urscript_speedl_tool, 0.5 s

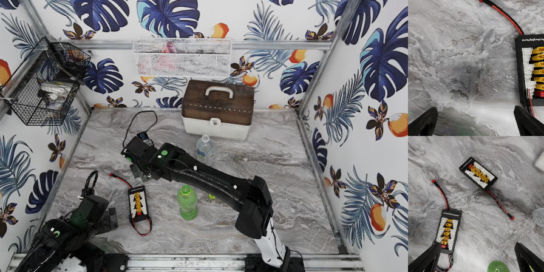R -174 675 401, -27 82 51, 89 1 46, 91. L -361 794 259, -16 86 49, 96 2 26, 92. Camera 885, 0 78 62, 100 0 0

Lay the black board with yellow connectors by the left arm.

speedl(in_tool([-0.008, 0.124, -0.022, 0.17, -0.17, -0.11]), a=5) # right
rq_move(1) # right
speedl(in_tool([0.004, 0.039, 0.010, -0.01, 0.03, 0.01]), a=5) # left
rq_move(0) # left
